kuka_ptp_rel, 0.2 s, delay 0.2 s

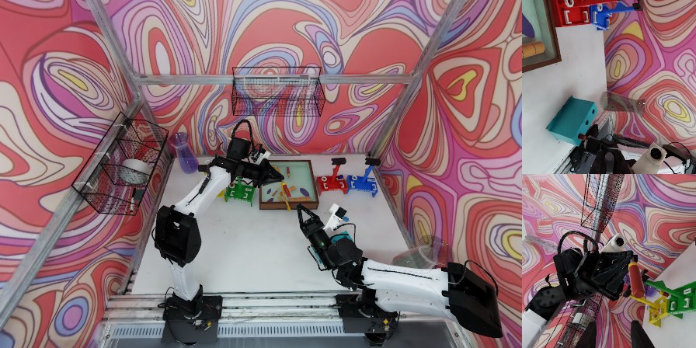R joints 63 61 19 53 35 62, 238 -69 272, 89 43 17, 29 -25 -92, 26. L joints -25 106 97 -38 54 -45, 370 -10 268, 4 -91 -42, -4 -42 91, 5. Camera -122 58 885, 64 0 -77, -1 -100 -1

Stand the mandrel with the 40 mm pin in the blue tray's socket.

R: PTP_REL {A1 -6.34, A2 -4.56, A3 2.10, A4 -10.94, A5 -12.09, A6 -2.35}
R: GRIP(26.3)
L: PTP_REL {A1 -0.94, A2 2.20, A3 4.00, A4 -6.50, A5 0.24, A6 9.78}
L: GRIP(0.0)
